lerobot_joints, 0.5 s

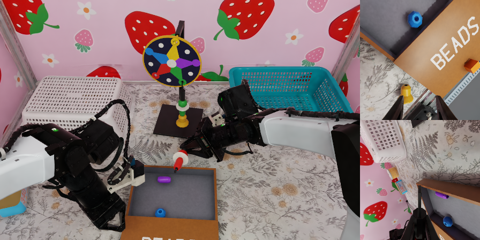R joints 27 104 65 -13 -40 65, 343 -13 121, 14 79 -60, -34 -53 -78, 14. L joints -32 75 53 -65 19 12, 147 146 115, -14 -31 -94, -68 -66 32, 43. Camera -119 0 714, 69 1 -73, 1 -100 0
{"right_j1.pos": 26.7, "right_j2.pos": 103.9, "right_j3.pos": 65.4, "right_j4.pos": -13.1, "right_j5.pos": -39.9, "right_j6.pos": 64.7, "right_grip.pos": 15, "left_j1.pos": -32.1, "left_j2.pos": 75.3, "left_j3.pos": 53.0, "left_j4.pos": -65.4, "left_j5.pos": 19.0, "left_j6.pos": 12.2, "left_grip.pos": 46}

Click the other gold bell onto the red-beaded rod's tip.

{"right_j1.pos": 26.7, "right_j2.pos": 103.9, "right_j3.pos": 65.4, "right_j4.pos": -13.1, "right_j5.pos": -39.9, "right_j6.pos": 64.7, "right_grip.pos": 0, "left_j1.pos": -43.1, "left_j2.pos": 62.7, "left_j3.pos": 42.3, "left_j4.pos": -64.1, "left_j5.pos": 1.7, "left_j6.pos": 9.8, "left_grip.pos": 47}
